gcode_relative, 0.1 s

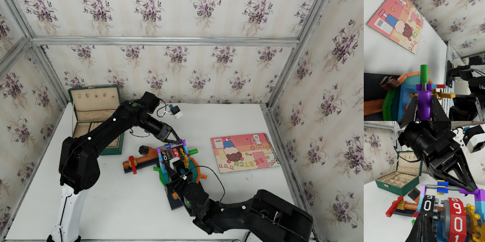R 267 -23 165, 85 52 -6, 52 -85 -5, 0. L 371 -59 177, -23 -83 -52, -67 -25 70, 17. Camera -113 -62 867, 65 -1 -76, 0 -100 2

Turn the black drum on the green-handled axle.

T1 G91 G1 X1.3 Y-1.9 Z0.3 A-1.9 B2.8 C0.1 S0.0
T2 G91 G1 X0.0 Y0.0 Z0.0 A0.0 B0.0 C0.0 S0.0
